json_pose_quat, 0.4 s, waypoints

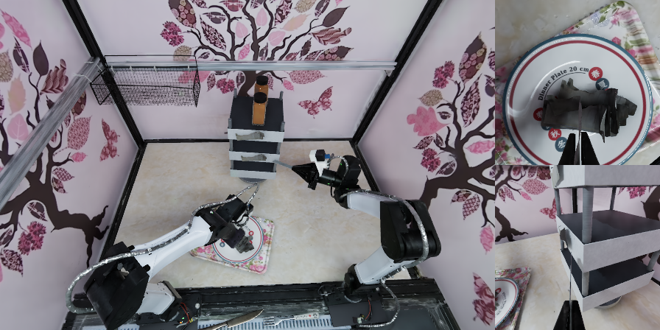R 389 -161 205, 46 88 -8, 88 -47 -3, 2. L 205 83 79, 23 -25 -94, -74 -68 0, 5. Camera -112 80 870, 62 -7 -78, -9 -100 2
{"right": {"position": [0.389, -0.161, 0.205], "rotation": [0.358, -0.636, -0.371, -0.574], "gripper": 0.002}, "left": {"position": [0.205, 0.083, 0.079], "rotation": [0.070, 0.902, -0.396, 0.156], "gripper": 0.005}}

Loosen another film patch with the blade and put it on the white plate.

{"right": {"gripper": 0.000}, "left": {"position": [0.204, 0.086, 0.078], "rotation": [0.069, 0.901, -0.400, 0.151], "gripper": 0.084}}
